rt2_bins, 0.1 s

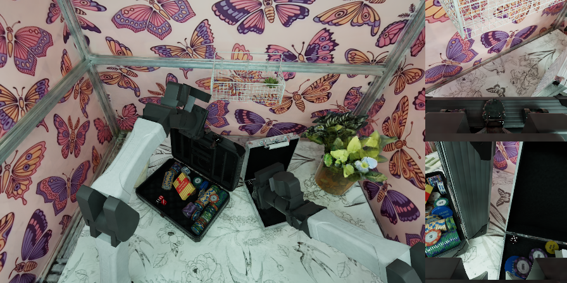R 348 -103 108, 73 42 -54, 51 -86 2, 25. L 472 117 281, 64 -43 -63, -55 -83 1, 19. Camera -82 47 822, 69 3 -72, 5 -100 2

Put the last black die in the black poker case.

0 135 128 125 128 128 122 168 128 128 128 128 128 128 255
